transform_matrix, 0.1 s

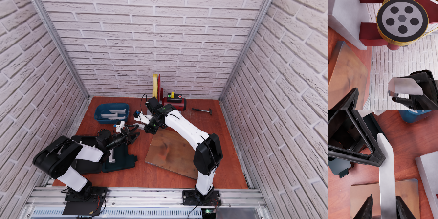R 307 0 190, 15 43 -89, 95 -32 1, 31. L 313 66 159, 58 -81 -5, 4 -2 100, 75. Camera -132 -80 887, 65 -1 -76, 2 -100 3
right matrix: 0.276 0.949 0.154 0.307 0.847 -0.316 0.427 0.000 0.453 0.013 -0.891 0.190; gripper: 0.031
left matrix: 0.813 0.044 0.580 0.313 0.581 -0.025 -0.813 0.066 -0.021 0.999 -0.045 0.159; gripper: 0.075

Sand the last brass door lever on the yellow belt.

right matrix: 0.276 0.949 0.154 0.307 0.847 -0.316 0.427 0.000 0.454 0.012 -0.891 0.190; gripper: 0.000
left matrix: 0.819 -0.025 0.574 0.314 0.574 0.010 -0.819 0.062 0.015 1.000 0.022 0.179
